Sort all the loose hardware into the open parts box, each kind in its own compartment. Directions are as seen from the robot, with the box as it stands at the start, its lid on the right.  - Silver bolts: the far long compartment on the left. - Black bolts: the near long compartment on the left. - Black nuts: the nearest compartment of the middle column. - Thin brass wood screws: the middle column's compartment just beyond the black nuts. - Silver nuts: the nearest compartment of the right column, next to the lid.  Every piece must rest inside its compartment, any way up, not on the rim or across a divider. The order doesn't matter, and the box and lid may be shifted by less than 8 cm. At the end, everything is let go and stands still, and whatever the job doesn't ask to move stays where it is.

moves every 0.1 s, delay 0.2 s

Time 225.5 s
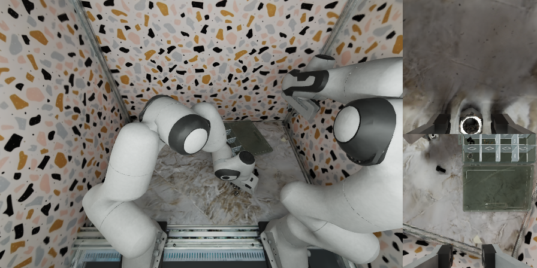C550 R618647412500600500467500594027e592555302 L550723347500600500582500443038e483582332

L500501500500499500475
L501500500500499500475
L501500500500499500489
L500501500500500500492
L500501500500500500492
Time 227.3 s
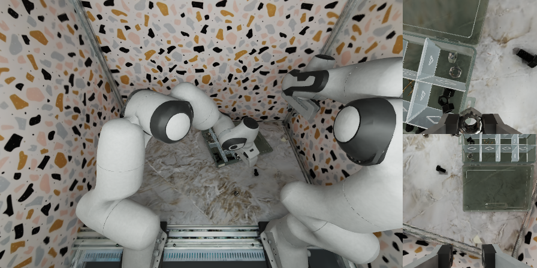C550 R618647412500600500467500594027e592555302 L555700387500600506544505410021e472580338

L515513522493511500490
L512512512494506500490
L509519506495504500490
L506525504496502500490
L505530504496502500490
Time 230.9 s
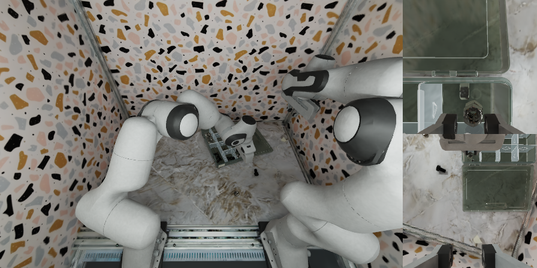C550 R618647412500600500467500594027e592555302 L560712395502600501533500406025e474593348

L484478447498502504508
L482486429498503504508
L479490415498502503511
L478491409499502502507
L476491408500502502505
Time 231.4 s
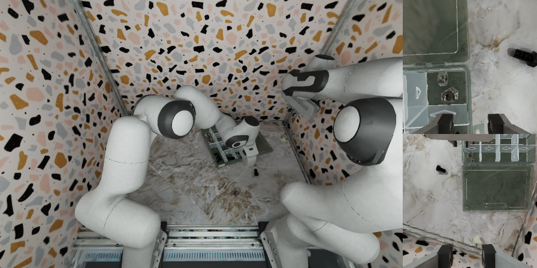C550 R618647412500600500467500594027e592555302 L559706378501600499527499404034e472585342

L475490409501502502500
L475490419502501502500
L477490430503501502500
L480492450503499502500
L483494467503499502500
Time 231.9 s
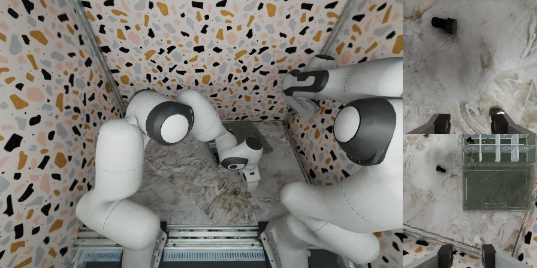C550 R618647412500600500467500594027e592555302 L554706345501600497520497402038e472575332

L487495484503498501500
L490495494502497501500
L493495500502497501500
L494495501502497501500
L494496501502497501500
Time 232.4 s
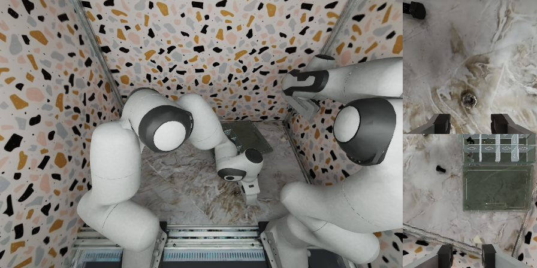C550 R618647412500600500467500594027e592555302 L551706337501600498519498402038e472571326

L494496501502497501500
L494496501502498501500
L496497501
L497498501
hold
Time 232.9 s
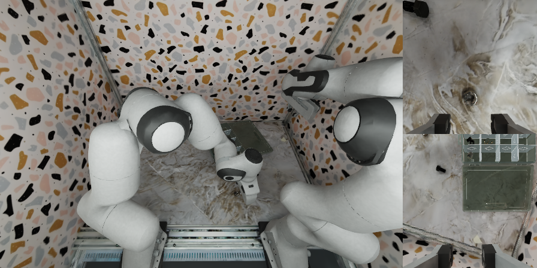C550 R618647412500600500467500594027e592555302 L550705337500600499521499402038e472570325

hold
L501502499
L501502499
L501501499
L501501500
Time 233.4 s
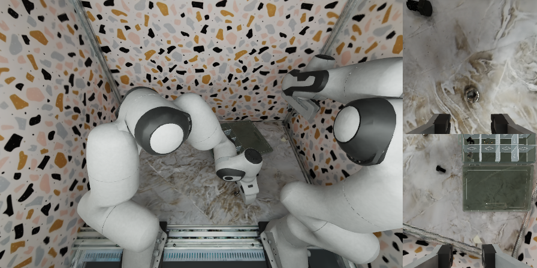C550 R618647412500600500467500594027e592555302 L550705337500600500521500402038e472570324

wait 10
L504507501
L507513502499499500500
L507526502499498500500
L508537501
L507543500
L506545499
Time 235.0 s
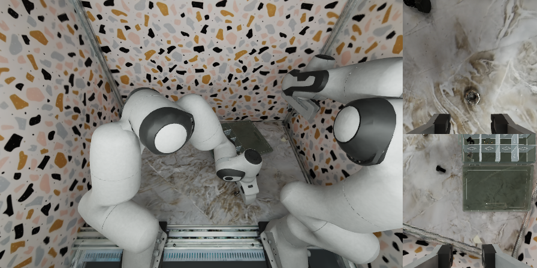C550 R618647412500600500467500594027e592555302 L550711338499600499523499403038e475574327

L506538500
L506530501
L505520502
L504512502
L502505501
